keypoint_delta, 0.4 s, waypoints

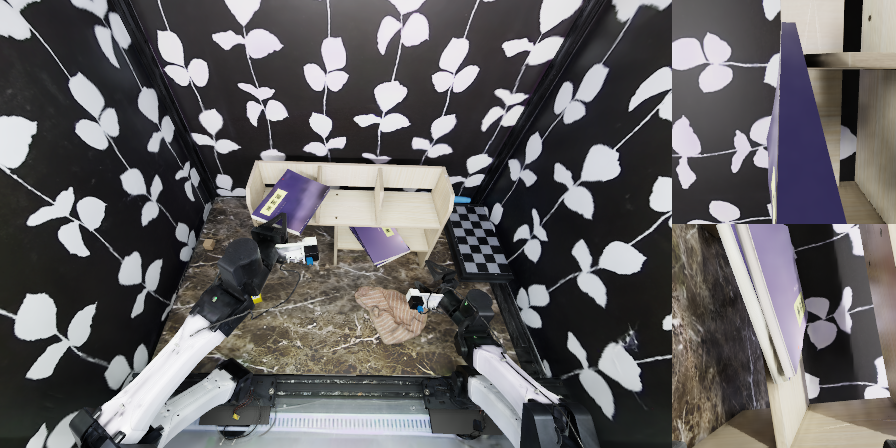R 280 738 401, -45 16 88, 17 -95 26, 90. L -121 518 426, 25 7 97, -3 100 -6, 16. Camera 893, 1 78 63, 100 -2 0

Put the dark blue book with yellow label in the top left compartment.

R498512504517513504534510515 L506484498451468510449500505
